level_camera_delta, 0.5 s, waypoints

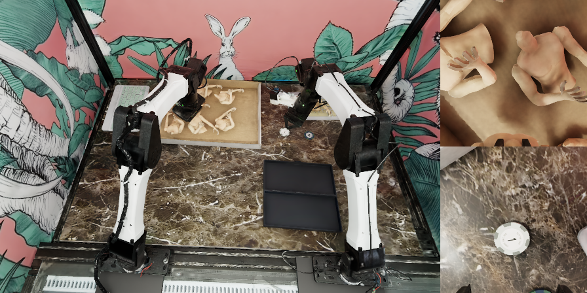R 254 750 587, -14 99 9, 55 0 84, 58. L -114 741 606, -7 97 24, 60 -15 79, 13. Camera 831, -1 84 54, 100 1 0

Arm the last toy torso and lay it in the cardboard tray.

R500497501501500500501 L499530502497502498487
